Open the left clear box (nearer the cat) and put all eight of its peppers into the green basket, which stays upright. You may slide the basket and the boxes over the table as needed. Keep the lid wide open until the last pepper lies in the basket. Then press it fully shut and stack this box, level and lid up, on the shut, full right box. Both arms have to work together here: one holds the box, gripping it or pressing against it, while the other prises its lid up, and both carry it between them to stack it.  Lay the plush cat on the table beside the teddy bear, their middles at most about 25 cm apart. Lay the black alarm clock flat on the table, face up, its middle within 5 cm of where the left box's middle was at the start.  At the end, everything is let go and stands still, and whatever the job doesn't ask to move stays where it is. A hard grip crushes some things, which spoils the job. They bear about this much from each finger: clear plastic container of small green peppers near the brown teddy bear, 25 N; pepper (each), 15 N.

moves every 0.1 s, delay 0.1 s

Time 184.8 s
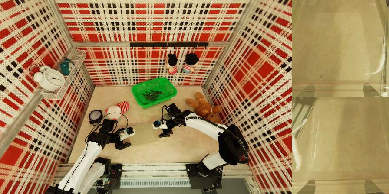C550 R516690327430569482476501597066 L475688314570569517525498403066

R496494497 L500497502
R497494499 L500497503
R497496499 L501497504503500500500
R498498500 L501496504503500500500
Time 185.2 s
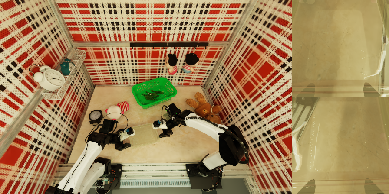C550 R515689326430569481476502597066 L475688313570570516526496403066

L501497504503500500500
L501497504
L501498503
L501498503
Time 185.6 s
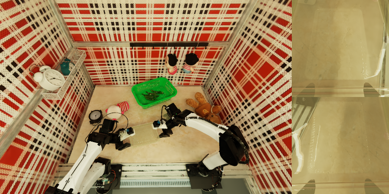C550 R515689326430569481475501597066 L475688313570570517525498403066

L500499502
hold
hold
hold
